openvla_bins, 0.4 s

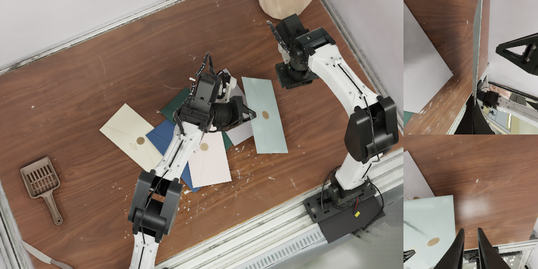R 248 -141 1380, 1 27 96, 96 -25 6, 23. L 136 -53 1364, 83 1 56, 54 -32 -78, 2. Camera 1398, 0 -29 -96

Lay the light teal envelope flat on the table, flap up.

149 123 107 128 122 110 67 162 121 132 129 132 116 0
